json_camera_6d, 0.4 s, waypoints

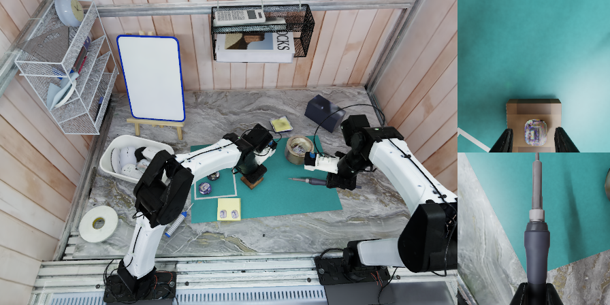R 306 90 834, -17 50 85, 31 -79 53, 15. L 85 72 948, 26 35 90, 66 62 -42, 37. Camera 871, -2 -56 -83
{"right": {"position": [0.306, 0.090, 0.834], "rotation": [-0.934, -0.356, 0.019, 0.312, -0.790, 0.528], "gripper": 0.015}, "left": {"position": [0.085, 0.072, 0.948], "rotation": [0.706, -0.705, 0.071, 0.661, 0.619, -0.424], "gripper": 0.037}}

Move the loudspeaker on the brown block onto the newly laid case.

{"right": {"position": [0.306, 0.090, 0.834], "rotation": [-0.934, -0.356, 0.019, 0.312, -0.790, 0.528], "gripper": 0.000}, "left": {"position": [0.080, 0.082, 0.954], "rotation": [0.717, -0.690, 0.096, 0.654, 0.619, -0.435], "gripper": 0.037}}
